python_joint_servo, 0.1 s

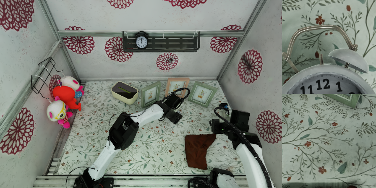R joints -13 52 42 -38 -9 -9, 268 -340 172, 69 0 -72, -1 -100 -1, 44. L joints -50 137 114 -34 0 -2, 383 -146 63, 35 -42 -84, -74 -67 2, 77. Camera -124 59 886, 64 0 -77, 0 -100 -1
right.servo_j([-0.221, 0.903, 0.738, -0.669, -0.158, -0.154])
right.gripper.move(0.044)
left.servo_j([-0.874, 2.388, 1.983, -0.601, 0.004, -0.041])
left.gripper.move(0.077)

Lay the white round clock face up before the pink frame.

left.servo_j([-0.889, 2.495, 2.127, -0.624, -0.003, -0.010])
left.gripper.move(0.035)
